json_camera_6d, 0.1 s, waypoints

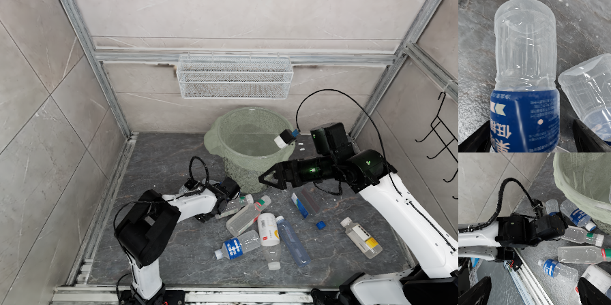R 116 69 652, -79 22 57, 57 -4 82, 89. L -96 204 923, -33 19 93, 64 -68 36, 80. Camera 874, 1 -65 -76
{"right": {"position": [0.116, 0.069, 0.652], "rotation": [-0.199, -0.975, 0.096, 0.574, -0.037, 0.818], "gripper": 0.089}, "left": {"position": [-0.096, 0.204, 0.923], "rotation": [-0.696, -0.712, -0.099, 0.640, -0.676, 0.365], "gripper": 0.080}}

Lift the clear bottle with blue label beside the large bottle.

{"right": {"position": [0.116, 0.069, 0.652], "rotation": [-0.199, -0.975, 0.097, 0.576, -0.037, 0.817], "gripper": 0.090}, "left": {"position": [-0.101, 0.209, 0.929], "rotation": [-0.693, -0.715, -0.091, 0.642, -0.669, 0.375], "gripper": 0.080}}
